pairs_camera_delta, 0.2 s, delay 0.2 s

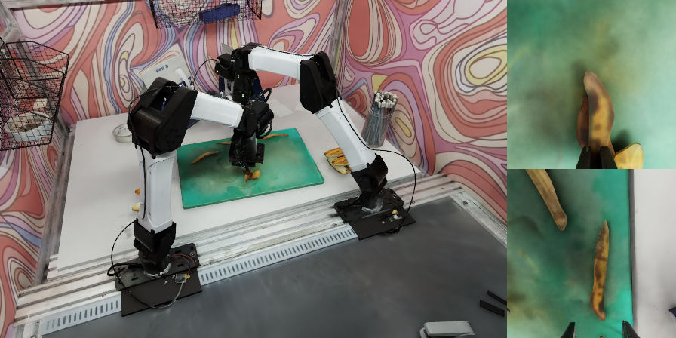R -57 -154 1081, -17 75 65, -14 -67 73, 34. L -16 -6 998, 4 50 86, 100 6 -8, 8. Camera 709, -1 -74 -67

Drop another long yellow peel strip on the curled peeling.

R: position x=-9 y=+28 z=+28 rotation rx=+0.0 ry=+0.1 rz=+0.1 grip=-1 | L: position x=+0 y=+0 z=+0 grip=-4
